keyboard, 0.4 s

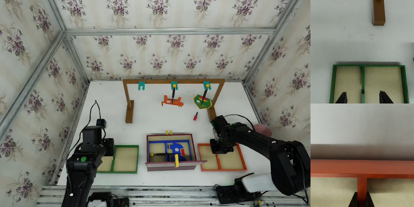R 323 866 348, 1 100 4, 100 -1 0, 8. L -221 711 327, -1 78 63, 100 0 1, 38. Camera 891, 0 79 61, 100 0 0

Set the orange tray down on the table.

R> d1 f1 w1 z31
